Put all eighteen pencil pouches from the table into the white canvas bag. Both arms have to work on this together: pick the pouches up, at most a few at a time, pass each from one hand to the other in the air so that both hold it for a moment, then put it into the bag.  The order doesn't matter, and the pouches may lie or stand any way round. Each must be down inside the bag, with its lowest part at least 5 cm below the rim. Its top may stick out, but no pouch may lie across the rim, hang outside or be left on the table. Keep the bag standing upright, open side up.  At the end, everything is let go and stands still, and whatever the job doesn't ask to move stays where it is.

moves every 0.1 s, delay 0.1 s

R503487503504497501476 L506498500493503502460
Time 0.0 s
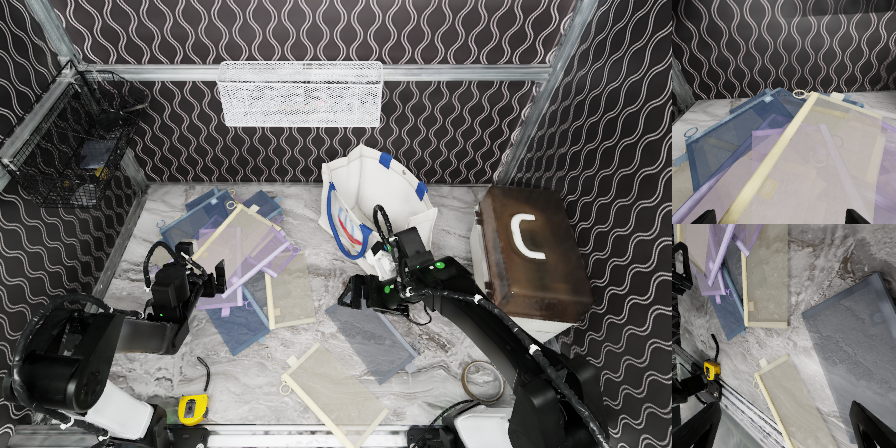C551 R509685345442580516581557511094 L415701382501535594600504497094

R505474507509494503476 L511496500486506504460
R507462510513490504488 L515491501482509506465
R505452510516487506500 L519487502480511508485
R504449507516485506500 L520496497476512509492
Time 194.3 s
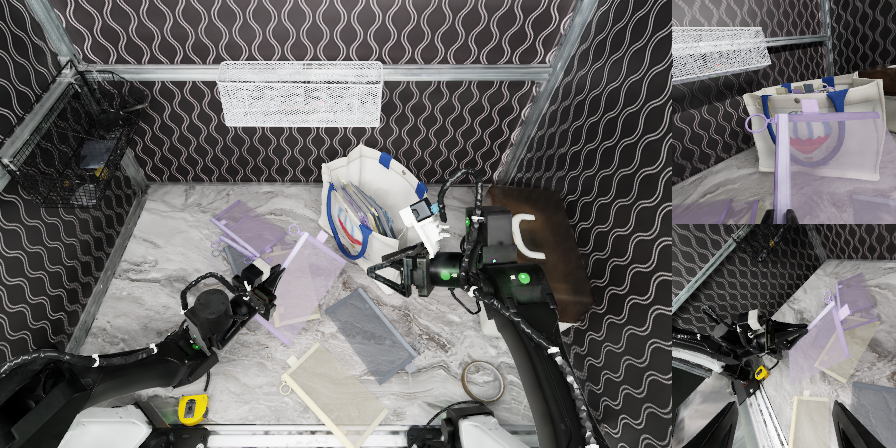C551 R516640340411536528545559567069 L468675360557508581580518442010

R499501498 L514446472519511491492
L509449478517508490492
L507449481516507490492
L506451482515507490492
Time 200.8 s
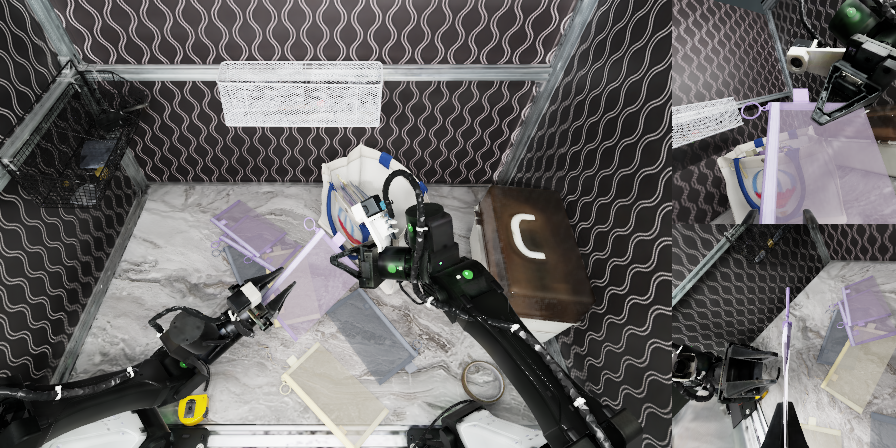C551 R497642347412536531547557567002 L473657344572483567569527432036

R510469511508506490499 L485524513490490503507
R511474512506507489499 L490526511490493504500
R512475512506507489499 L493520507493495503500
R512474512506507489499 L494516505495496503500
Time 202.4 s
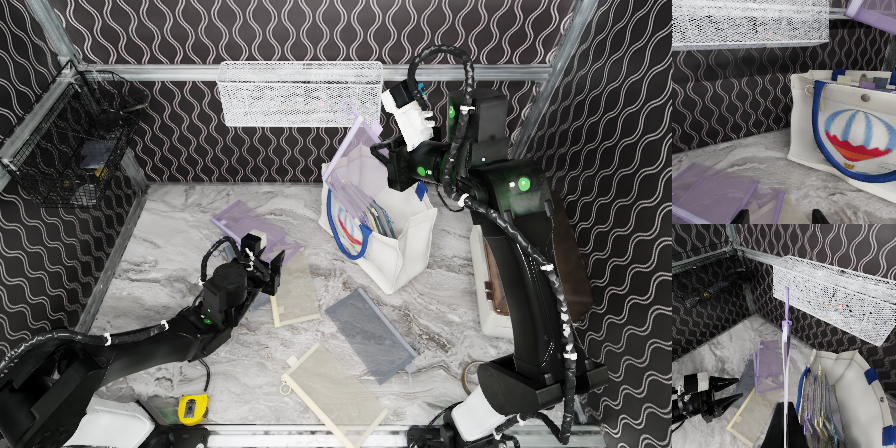C551 R514603375439538569576505565002 L462677376532522592594503467046

R525503536508504492499 L483526538482480500500
R524500537509504492499 L483527538481479500500
R524498538510504493499 L482529536480479500500
R523496538511504493499 L481531535479478501500
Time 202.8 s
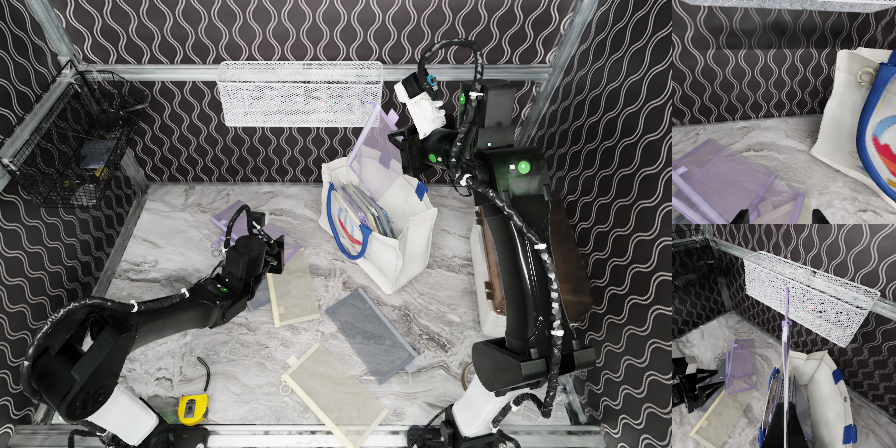C551 R523605386446539575580495560002 L460683389515537592599497485046

R523496538511504493499 L479532533479479501500
R524495538511504493499 L479533532479479502500
R517495527509502495499 L478534530481481502500
R510496516506501497499 L479534529482482503500
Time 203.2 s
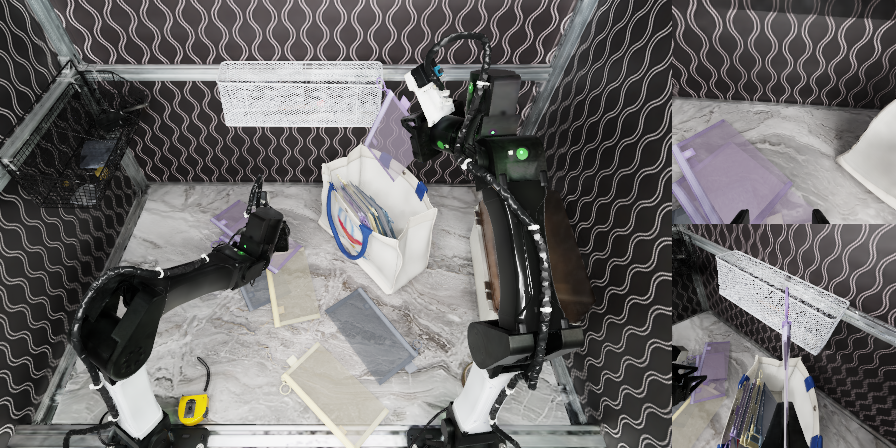C551 R530605397452536580582485556002 L457689403499552585600494505046

R504496506504500499499 L479535528482483503500
R502496504 L479533529481483503500
R502497503 L479531526482483503500
R502498503 L480528519483485504500
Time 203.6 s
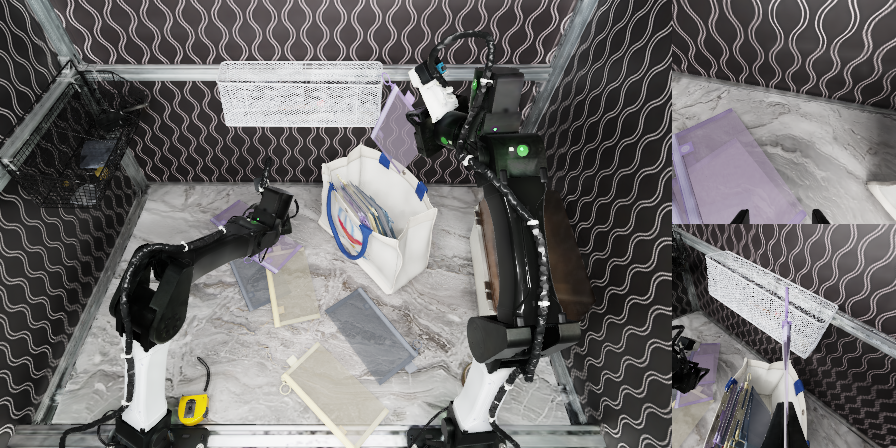C551 R531604399453534582582482555002 L455697416487564576598495521046

R501500502 L481527511484487504500
L483523501487490505500
L484520500488492505500
R500502501 L485518500489492505500
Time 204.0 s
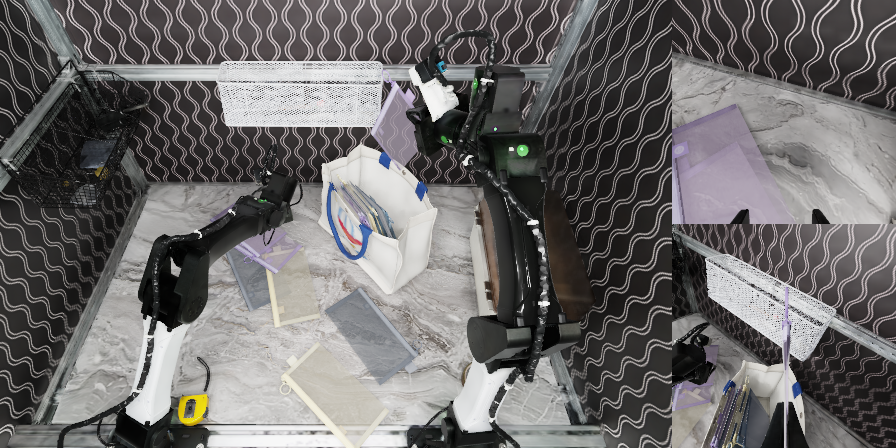C551 R531603399453532582582481554002 L452701423480571567595497531046

R500503500 L486516504491493504500
R500503500 L485516502491493504500
R500503500 L485517499491494505500
L487516500491494505500
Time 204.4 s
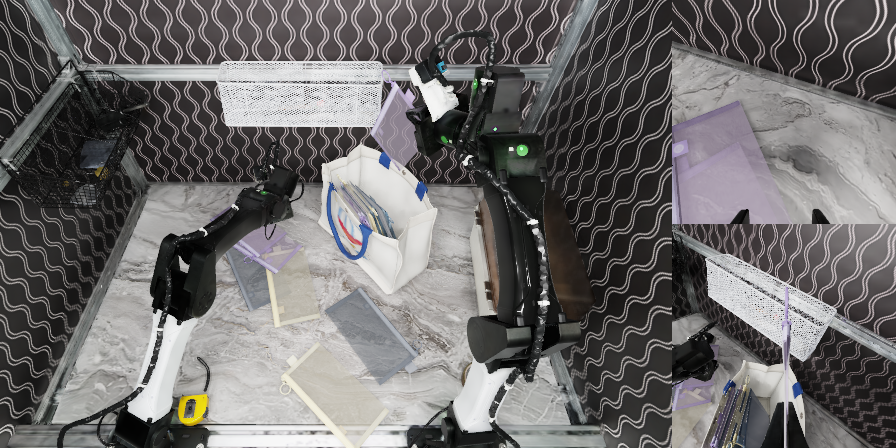C551 R531604400453533582582481555002 L451703427477575563593498536046

L487516500492495505500
L487516500492495505500
L487515496492495505500
L487512495494496504500
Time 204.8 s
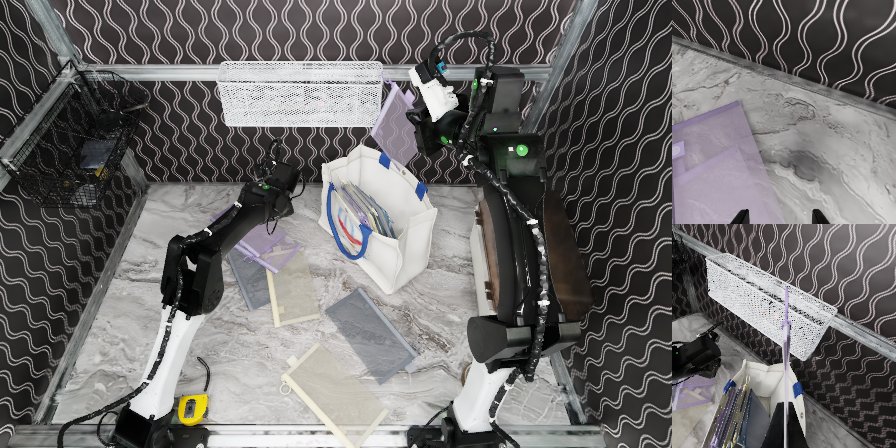C551 R531604400453533582581481555002 L451705429475577559592499539046

L488511492494497505500
L489510493495498505500
L490509493496498504500
L490508495496498504500
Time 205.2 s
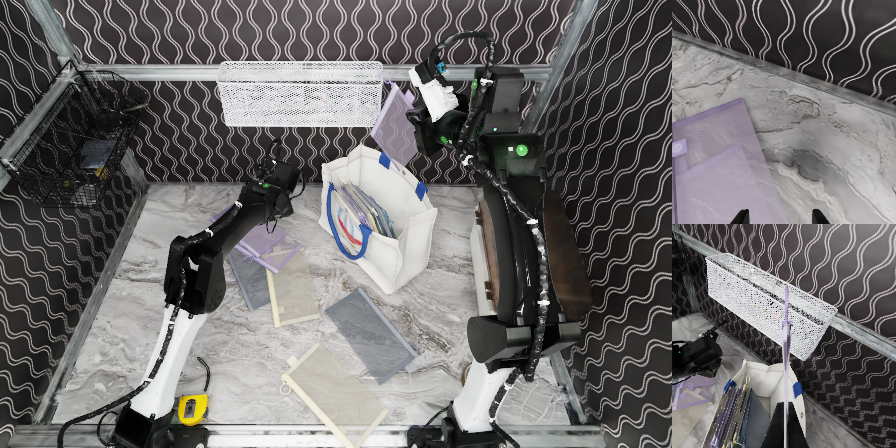C551 R531604400453533582581481555002 L450705429474578557591501541046

L491508496497498504500
L493507497497499503500
L496505498
L499502500
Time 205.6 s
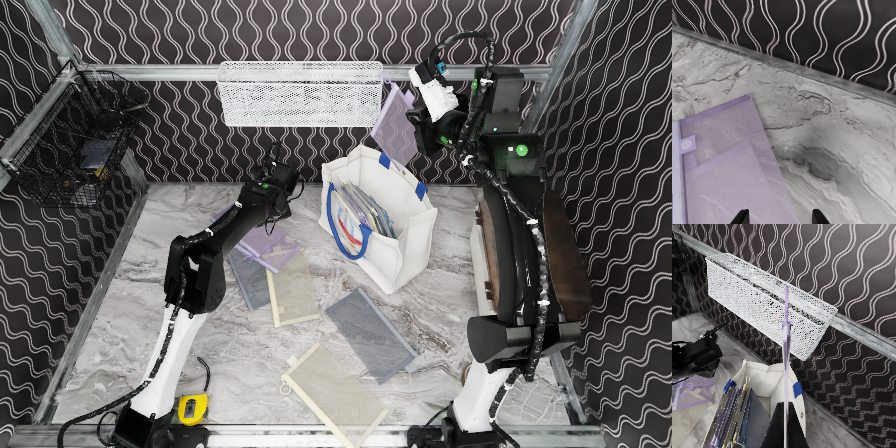C551 R531604400453533582581481555002 L448707428471579554591505542046

hold
hold
L501498501
L501498501
L501498501
L501499501
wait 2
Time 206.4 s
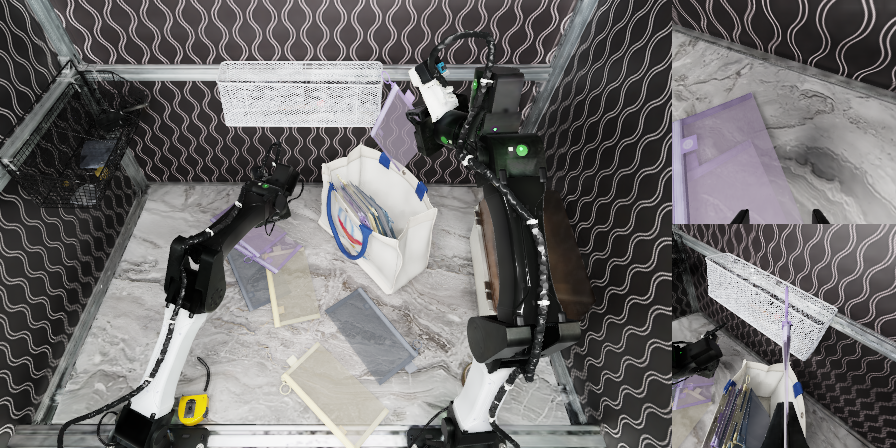C551 R531604400453533582581481555002 L448707428470579554591505542046

hold
R498513503497501498499 L503509498499500495500
R495526507495501497499 L505519495498500490500
R494536510494501496499 L504527498498500491500
R493536511495502495499 L503525501499500492500
R491530510498501495499 L504511508503500493500
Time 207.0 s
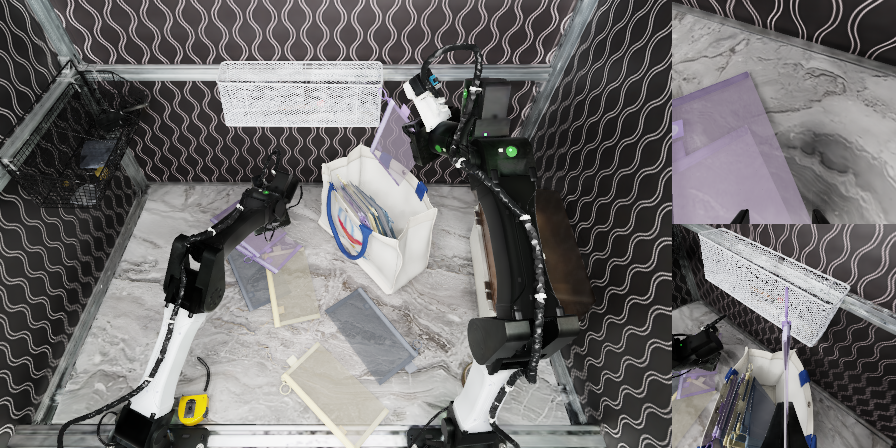C551 R531615402454542578581485556002 L447715426473582550591505542046

R492524510500501495499 L505513507503500495500
R493523509500502495499 L504519502501500496500
R493523510500502494499 L503523500500500497500
R492526510500502494499 L503526499
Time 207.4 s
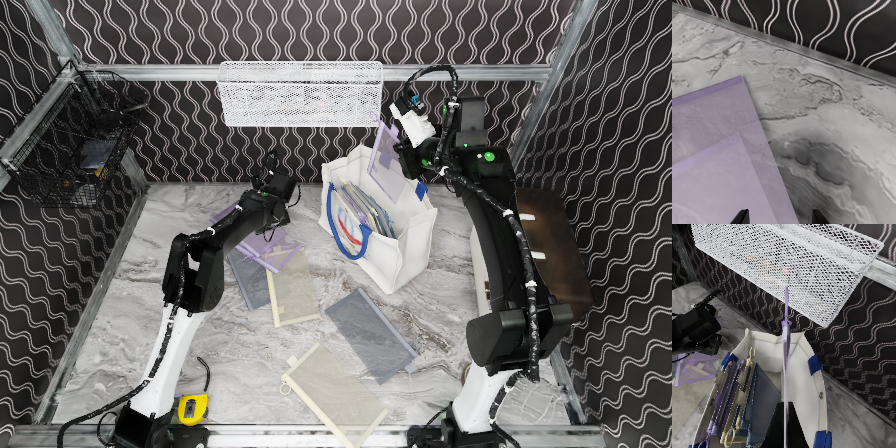C551 R528628405456550575581487557002 L448717428475581553591500542046

R493528511499502494499 L503526500
R494532512498502494499 L502526497497500498496
R494532512498502494499 L501526494496501498500
R493536514497502494499 L501526492494501499460
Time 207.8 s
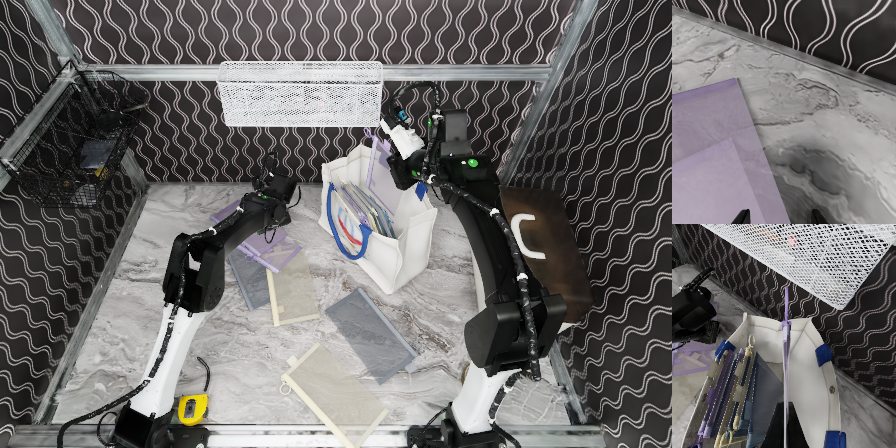C551 R527638406459555572581486557002 L448717430476579557590497543044

R492542514496501494499 L501526491494501499460
R493546515495501494499 L501525490493501499479
R493548514495501493499 L501524489493501499500
R494545513495502494499 L501509489493501499500
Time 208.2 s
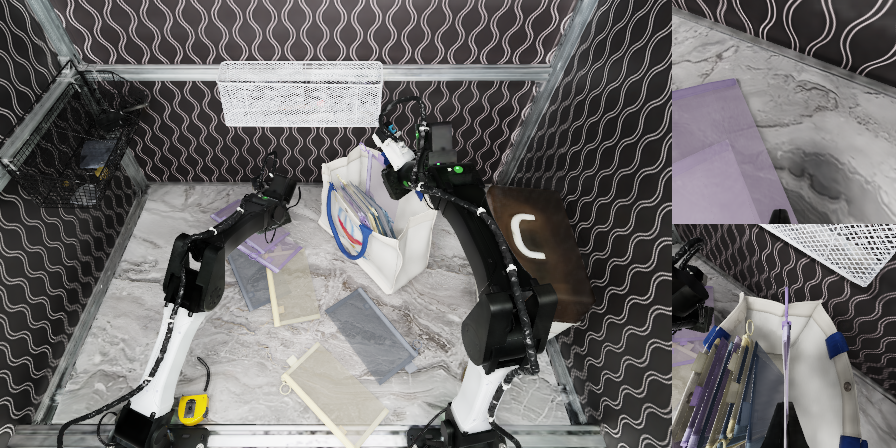C551 R525650408462561569581486557002 L448718431476578557590497543000

R493542512496501494499 L500495489493501499500
R494537512497501494499 L501481488493501500500
R493536510497501495499 L502468487494501500500
R494528508498500496524 L504457485
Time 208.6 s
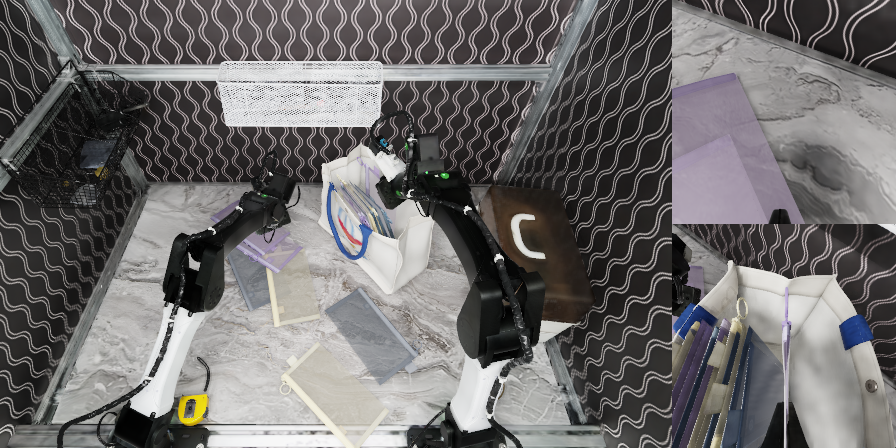C551 R524661410466566567581485557002 L448718429477582553591498542000

R495519506498500497524 L507446485
R495512505499500498517 L512442480507503500500
R496508505 L518433477513506499500
R499495497502500501500 L523429473519511498500
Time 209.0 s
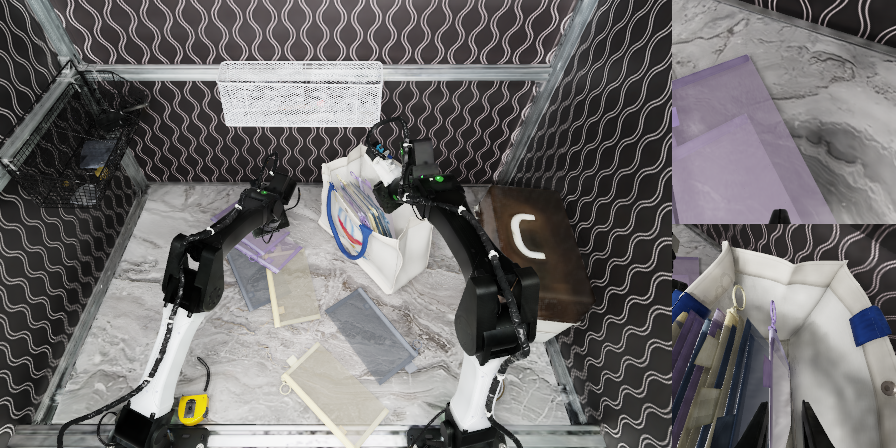C551 R524665411466568566581485557025 L447717421475586545591505541000

R499495497 L522431492522510497500
R502484489503499503500 L522433498526512496500
R504467482506498505500 L523438498528513497500
R506453476509498508500 L522443485528515498500
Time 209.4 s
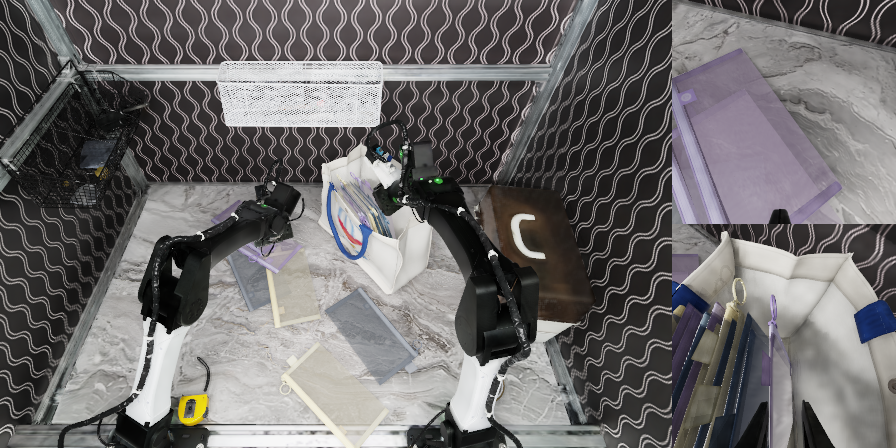C551 R524666409466568565580485557025 L453710410482582553595501531000

R505448470508497511540 L527436485530516498500
R504452467506496513540 L532430488532518496500
R500470476503497510526 L525431501529512495500
R496482472495495513506 L522434500528511495500
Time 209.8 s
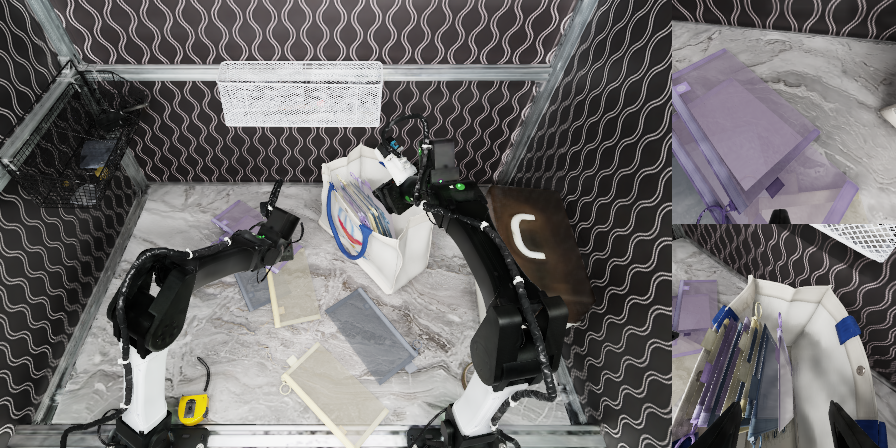C551 R526652401459559570580487558065 L457708398491575565599500513000

R494488466489493517500 L523437494528512496500
R492490456485491520500 L523440482528514497500
R492486448484490522500 L528436478529516496500
R488484444483489522500 L530431481531517495500
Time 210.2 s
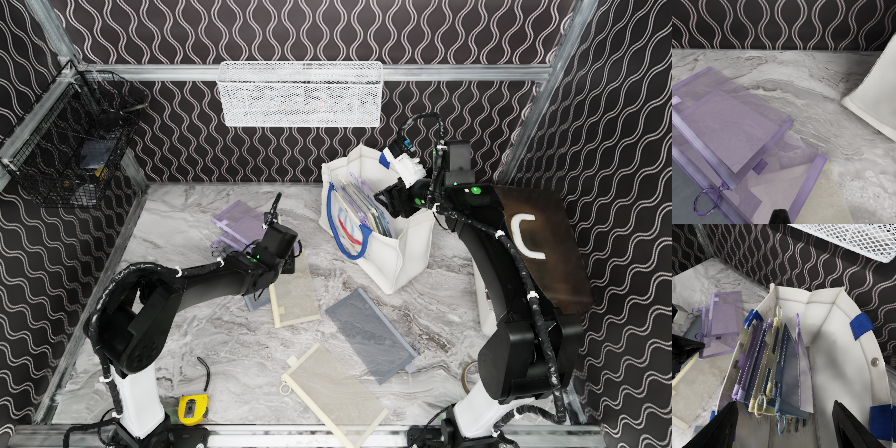C551 R526648393448557564578502562069 L462704390501567574600500499000

R487485443483488523500 L528430482531516494500
R487488444481488523500 L528432480531516493500
R487491443480488523500 L528433478530516493500
R487489444481488523500 L528434476530516493500
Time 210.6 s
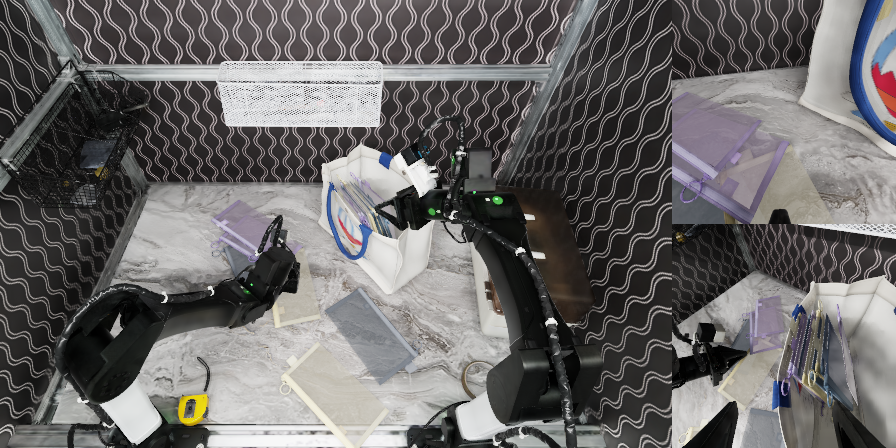C551 R524643379432552551569525568069 L468699380516554582598502479000

R487487442481488523500 L528433476529516492500
R488485443481488524500 L528433474529516492500
R488483443481488524500 L527433473529517491500
R490488457485491518500 L527434470528517491500
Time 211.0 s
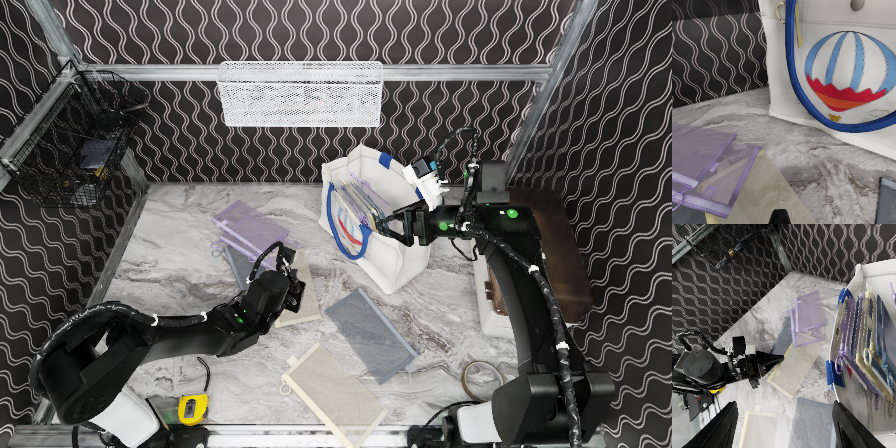C551 R522640365418544537556548568069 L474695369531541585592508462000

R493491472490493512500 L527435469528517490500
R495494484493496507500 L527434468527518490500
R497497490494497505500 L526435467527518490500
R498498492495498504500 L523436468526517489500
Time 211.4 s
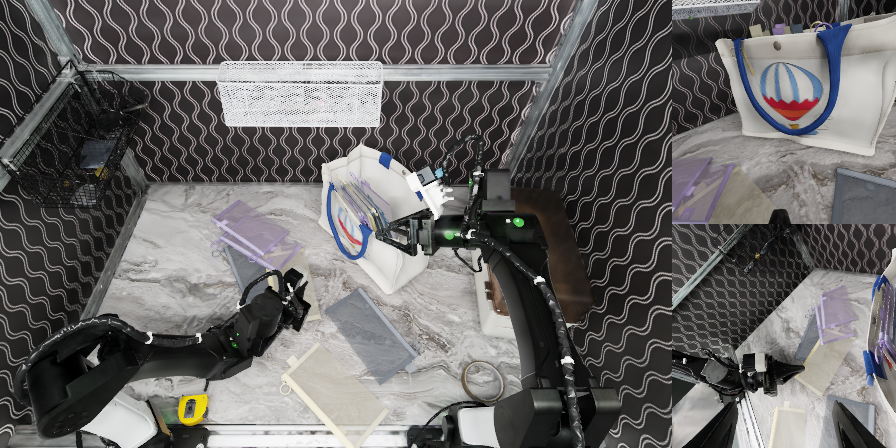C551 R520638358412537529547558567069 L481690359548529583583515447000

R498498493496499503500 L521438470524515489500
R499499494497499502500 L518441475521512489500
R500499496 L512444484518508488500
R500499497 L510447486516507488500
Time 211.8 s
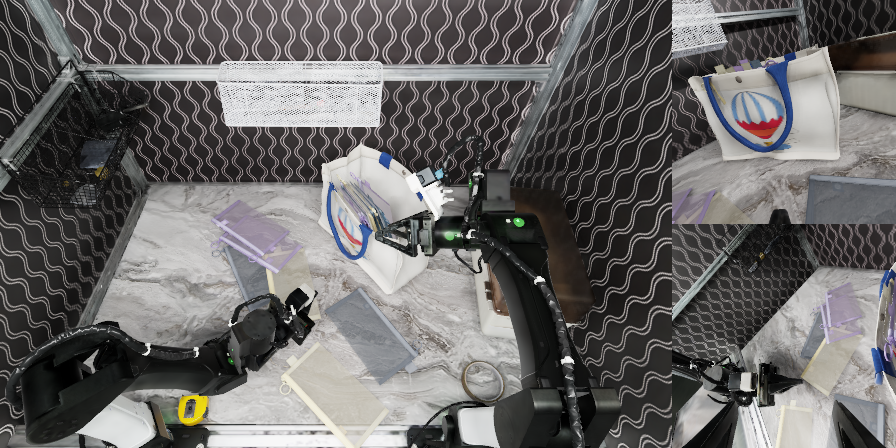C551 R520638357411536527545561566069 L486686350560519578574523437000

L507450486514506488500
L508452485513506489500
L507453486513506489500
L506453488513505489500
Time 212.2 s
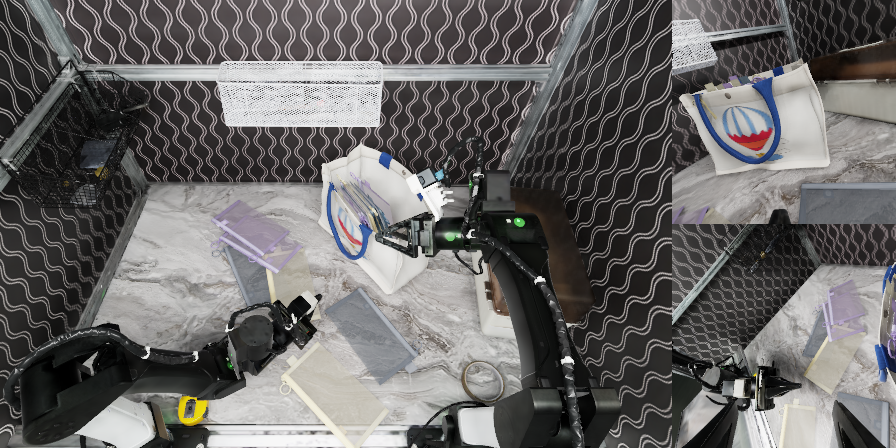C551 R520638356410536526544562565069 L489683347565514575570527434000

L505455488512505489500
L505455488512505488500
L505455488511505488500
L503456490510503488500
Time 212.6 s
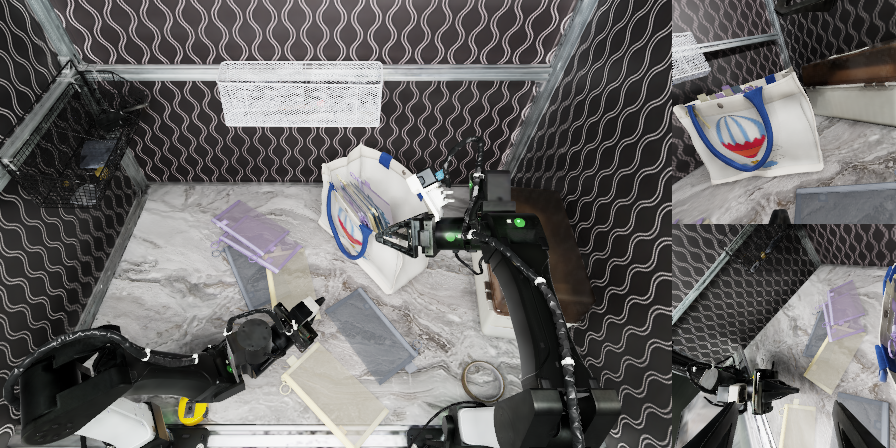C551 R520638356410536526544562565069 L490682345568511572567529432000

L502457493509502488500
L501458495509501488500
L500459496508501488500
L500459496508501489500
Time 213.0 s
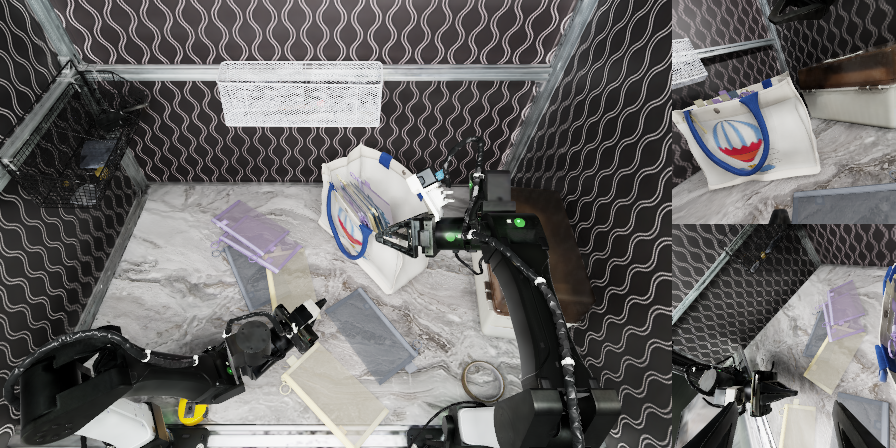C551 R520638356410536526544562565069 L491682344569510571566530431000

L500460496508501489500
L500464496507501490500
L501474497505500492500
L501487499502500496500
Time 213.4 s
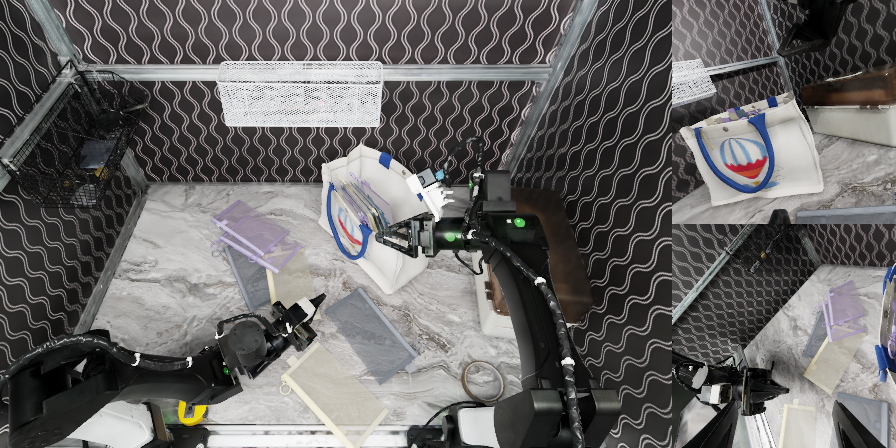C551 R520638356410536526544562565069 L491674343570501571568529433000

L501495501
L500498502
L500498502
L500498502
L500499502
hold
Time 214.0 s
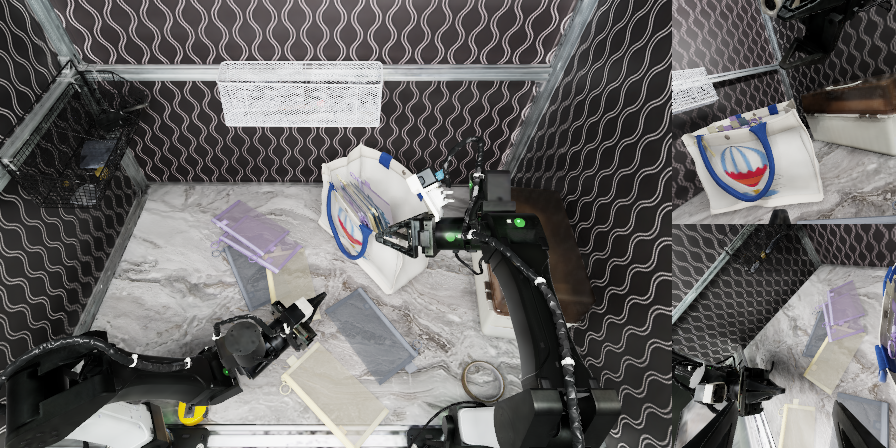C551 R520638356410536526544562565069 L491672342571498571568528432000

hold
hold
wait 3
R512494498504504498500 L502507497498505507539
R524487495508508495500 L504511495497509513539
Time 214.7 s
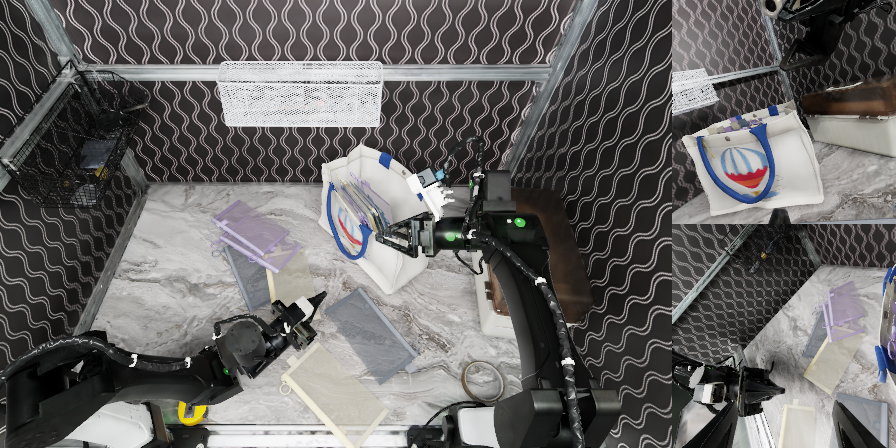C551 R520637356411536527544561565069 L491672342571498570568528432008

R534482491511511493500 L505514493496513518525
R537480488511511492500 L506519491495515522500
R536484487510511491500 L507526489494516525500
R535488488508510491500 L507532487493517527500
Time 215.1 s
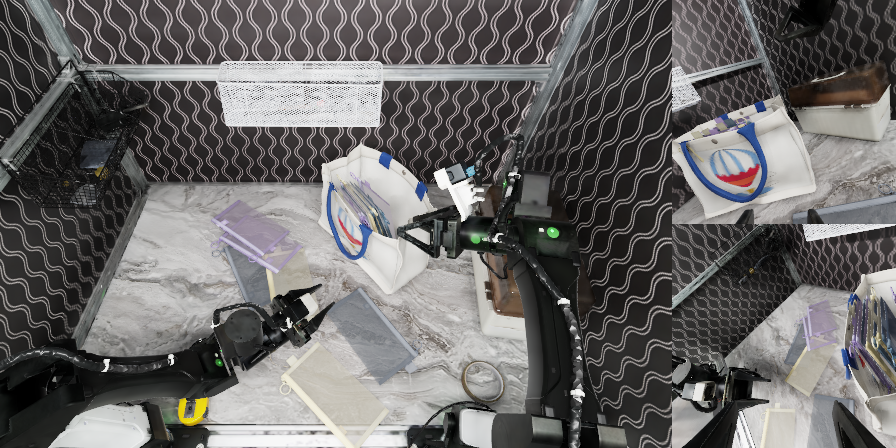C551 R531629355417536543556548568069 L492671341577509563557535425040

R535491488506510491500 L506535486493518527500
R535490488507510492500 L504534486493518527500
R534489487507510492500 L503532486493518526500
R533489486507510493500 L503530485493518526500
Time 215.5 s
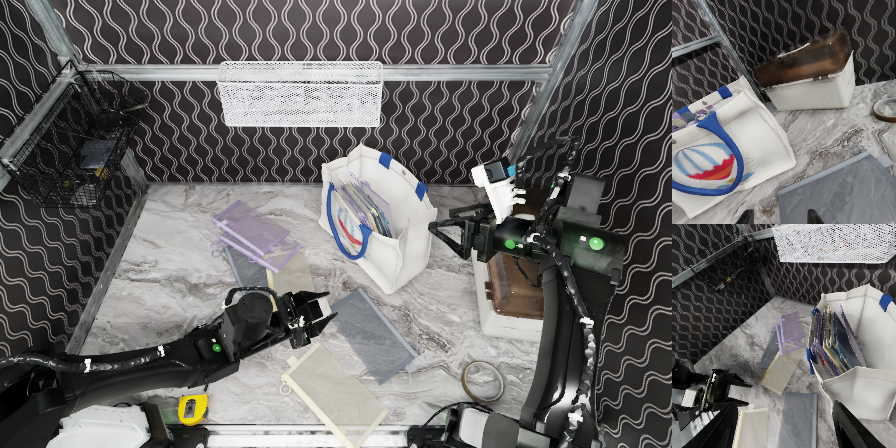C551 R544623352428537559569534564069 L494676339581530550536541416040

R531487486508509493500 L502531485493518526500
R530486486508508494500 L502535485492518527500
R517492489505503498500 L500539485492517528500
R504498493 L498539484491517528500
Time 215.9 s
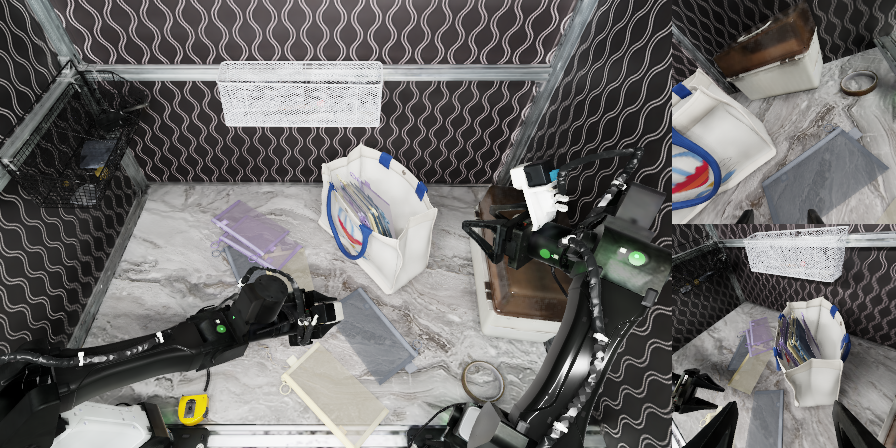C551 R557617348442537573581517555069 L496679337580549536513543411040

R496505497498496504500 L497537484492517527500
R496505499497497505500 L497535484492517526500
R497505500496498505500 L496534484491517526500
R498504501496498506500 L496534483491518527500
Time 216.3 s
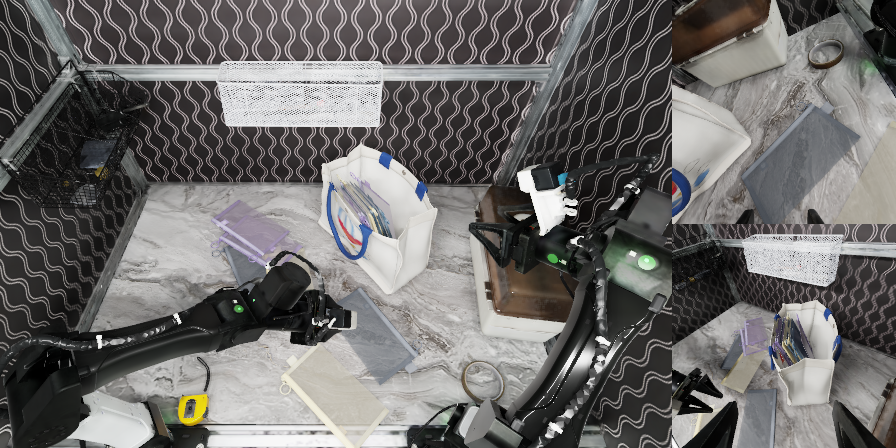C551 R558616347443536574582514556069 L498684335571567522490540409040

R498504501497498505500 L495533481491518527500
R498502500498499504500 L494533480491518527500
R498501499 L492534478490518527500
L492533478490518527500
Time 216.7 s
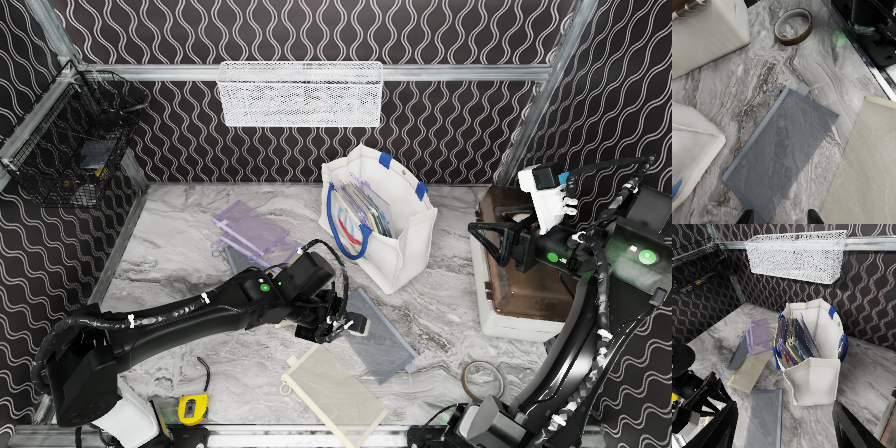C551 R557617347441536572580519557069 L499688334556582509469531410040

L491532478490518528500
L490531478490517528500
L487527481492513522500
L484526482492511522500
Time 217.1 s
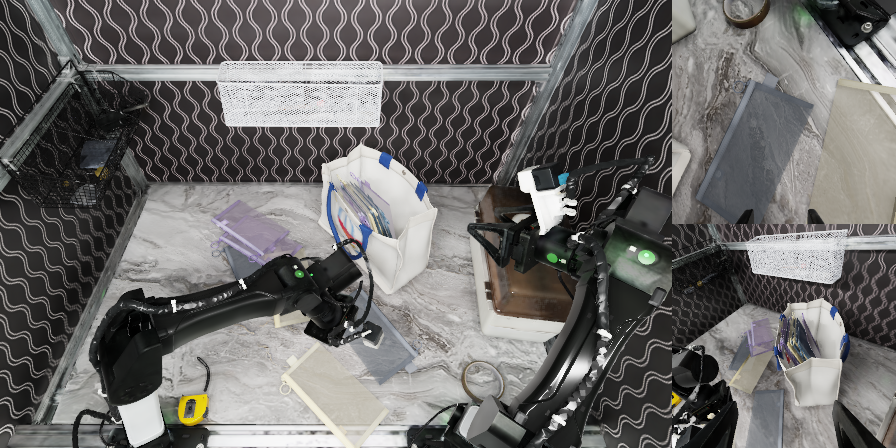C551 R557617347440536572580520557069 L502693331539592497450519415040

L483524484493510521500
L489522486493511520500
L488524485493511520500
L486524485493511521500
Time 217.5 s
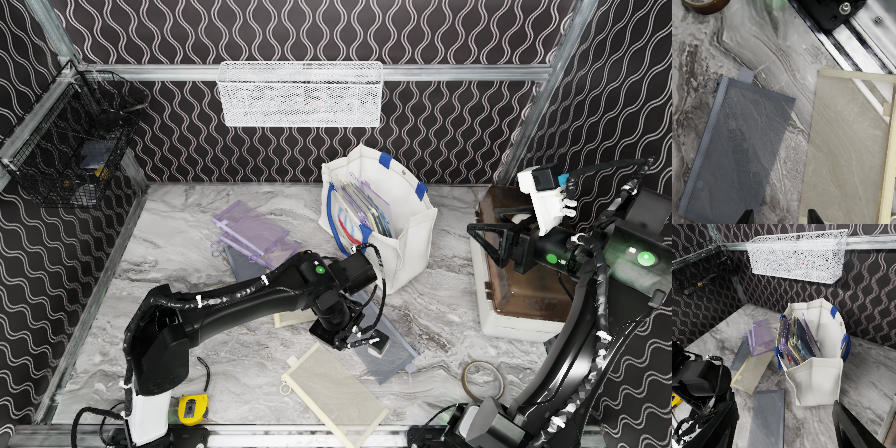C551 R557617347440536572580520557069 L502695329526596491440509420040

L485523485493510522500
L485521486493508519500
L484518487494506516500
L482515488494504513500
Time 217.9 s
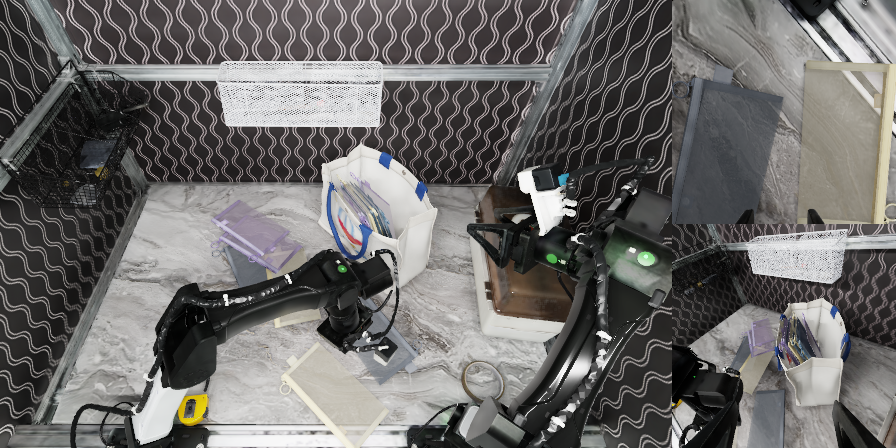C551 R557617347440536572580520557069 L503698328514598488433500425040

L485513490495502510500
L487513491495502508500
L488513492496501508500
L490512492496501507500
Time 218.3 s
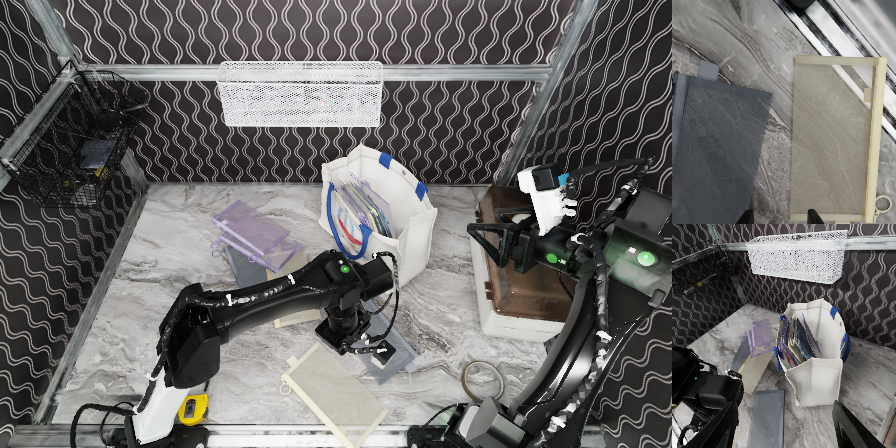C551 R557617347440535572580520557069 L501699327510599486432496427040

L492510494497501506500
L495506496498501503500
L497502498
hold
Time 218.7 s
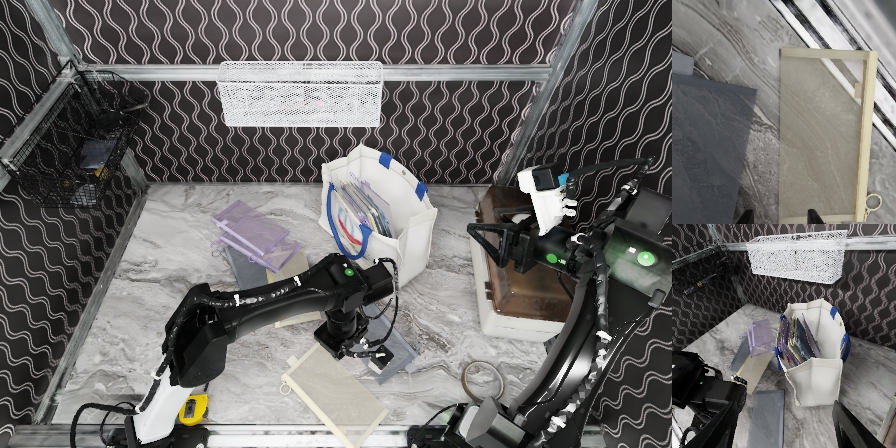C551 R557617347440535572580520557069 L499701326504599483432491428040

hold
hold
hold
hold
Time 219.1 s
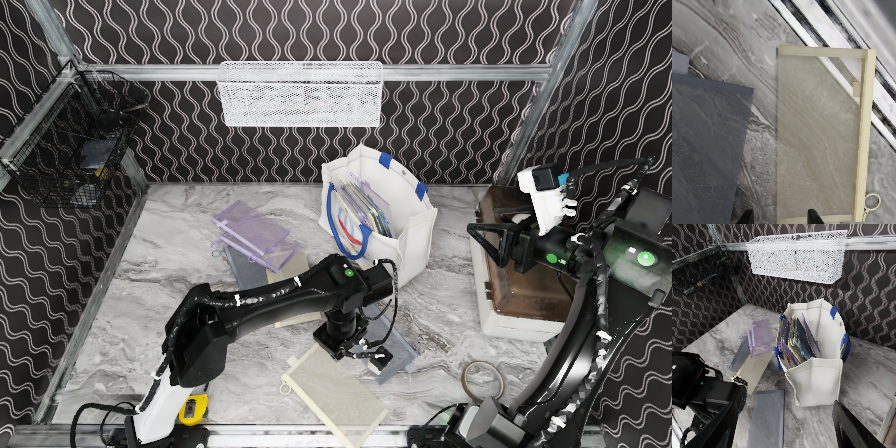C551 R557617347440535572580520557069 L499702325503598483432490428040

L501498501
L501498501
L503511497502500496500
L504524494504501492500
L507530493504501491500
L516523497506501488500
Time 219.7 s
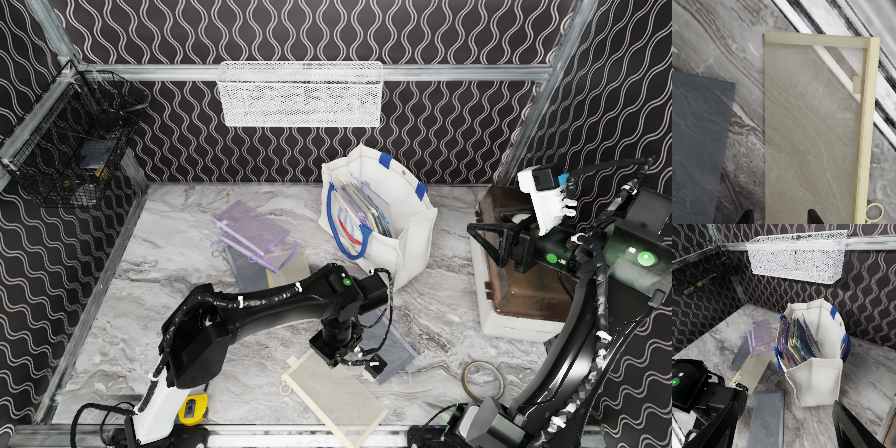C551 R557617347440535572580520557069 L495710323501598481431487429040

L523508504507500486500
L521505506506500488500
L518502506505499490500
L515502505504499492500
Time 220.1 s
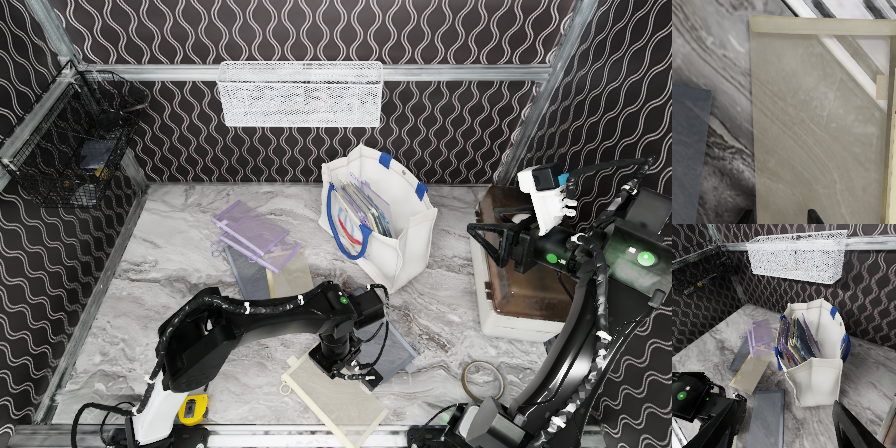C551 R557617347440535572580520557069 L497718321506599484429493430040

L511503503503499494500
L510503503502499495500
L509503503502499496500
L508506502501499496500
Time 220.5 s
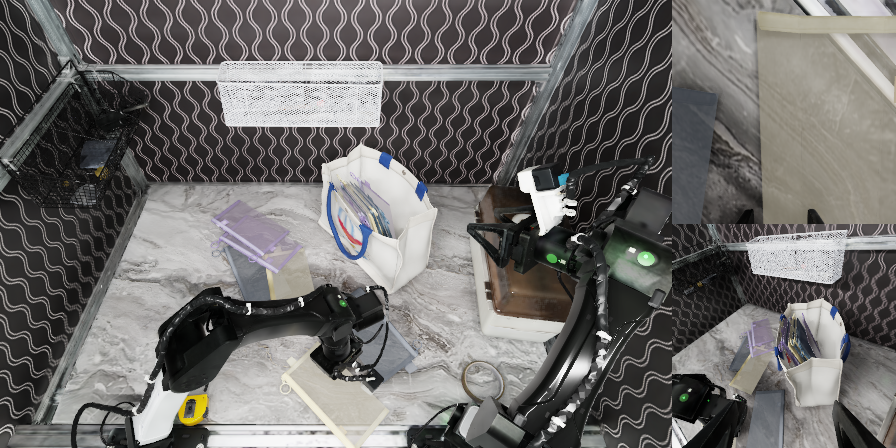C551 R557617347440535572580520557069 L498719322508599485429496430040

L508509502501499497500
L508511502501499497500
L508512501501499497500
L508512501501499497500
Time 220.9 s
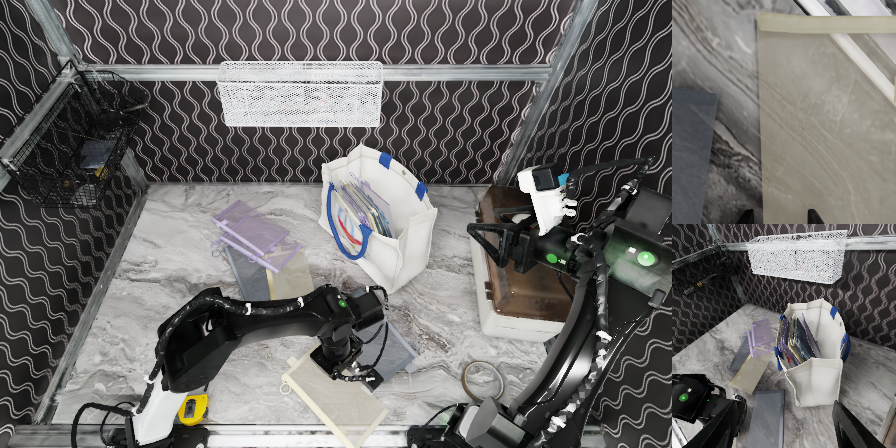C551 R557617347440535572580520557069 L498719322509599486429496430040

L508511502501499497500
L508512502501499497500
L508511501501499497500
L508511501501499497500
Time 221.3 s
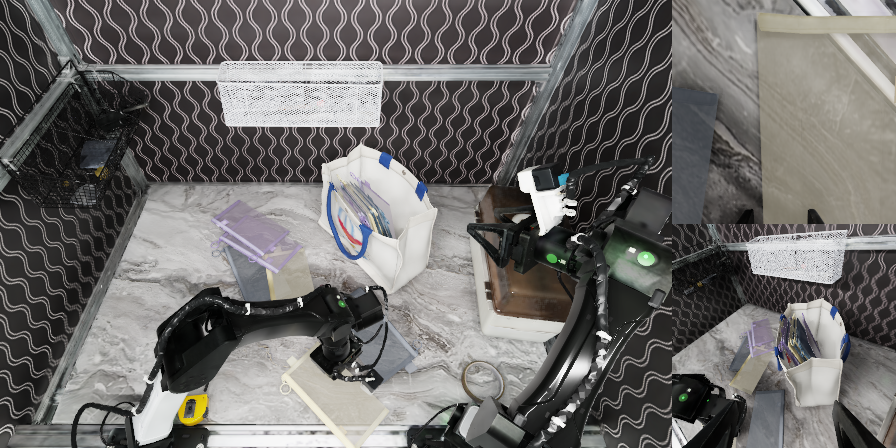C551 R557617347440535572580520557069 L498719322509599486429496430040

L508512501
L508511501
L508512502
L508512502
L508511502
L508511501
L508512501
L508512502
R488506498497496500500 L508513502
R476511496494493500500 L508515502
R467515493492490500500 L508515501
